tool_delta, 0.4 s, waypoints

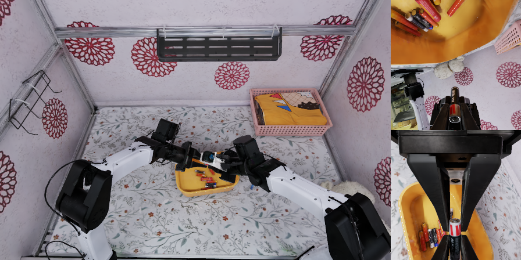R 44 729 426, -67 62 41, 24 -33 91, 13. L 11 727 434, 87 49 -5, 25 -35 91, 13. Camera 882, -2 78 63, 100 3 0

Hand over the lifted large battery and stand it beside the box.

R498500501501499501519 L499501498500500499487
